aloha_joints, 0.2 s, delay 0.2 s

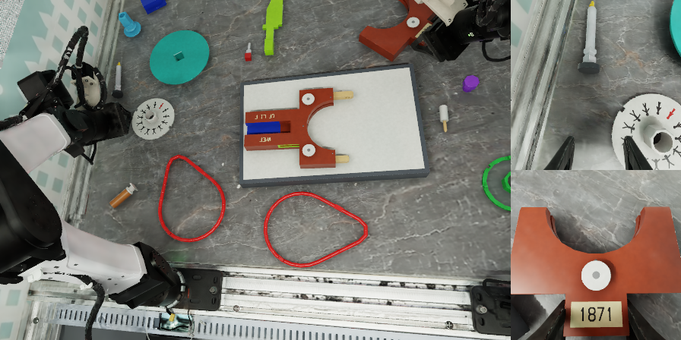R joints 7 127 83 -14 -27 -35, 503 -168 26, 42 49 -76, 76 -65 0, 50. L joints 30 94 45 -10 11 16, 333 465 37, 52 9 -85, 21 -98 2, 43. Camera -1 3 712, 31 21 -93, 7 -98 -20
[0.521, 1.645, 0.789, -0.175, 0.192, 0.273, 0.46, 0.125, 2.212, 1.450, -0.250, -0.463, -0.613, 0.54]

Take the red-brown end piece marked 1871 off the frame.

[0.522, 1.683, 0.835, -0.053, 0.214, 0.265, 0.45, 0.125, 2.212, 1.450, -0.250, -0.463, -0.613, 0.43]
